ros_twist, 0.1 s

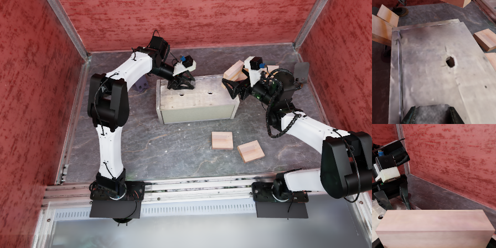R 373 -125 243, 70 71 -9, 71 -71 -2, 86. L 401 27 158, -9 -86 -51, -99 11 -1, 35. Camera -138 35 845, 46 2 -89, 1 -100 -1

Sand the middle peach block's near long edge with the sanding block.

right_twist: {linear: {x: 0.014, y: -0.091, z: -0.016}, angular: {x: -0.07, y: 0.11, z: -0.17}}
right_gripper: {position: 0.046}
left_twist: {linear: {x: 0.000, y: 0.000, z: 0.000}, angular: {x: 0.00, y: 0.00, z: 0.00}}
left_gripper: {position: 0.031}
